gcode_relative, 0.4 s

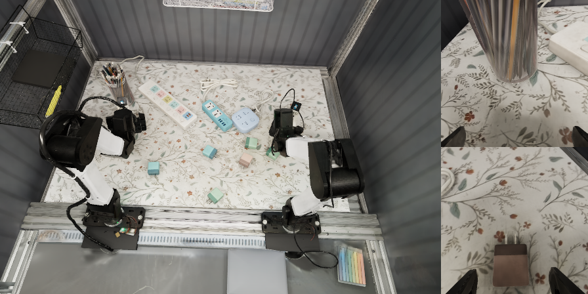R 367 -313 61, 71 -31 -63, -39 -92 1, 67. L 394 333 49, 84 31 -44, 26 -95 -16, 95. Camera -190 -47 900, 47 0 -88, 3 -100 2

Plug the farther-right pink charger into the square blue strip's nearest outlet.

T1 G91 G1 X0.8 Y1.9 Z-13.3 A-0.3 B-0.5 C-0.1 S65.4
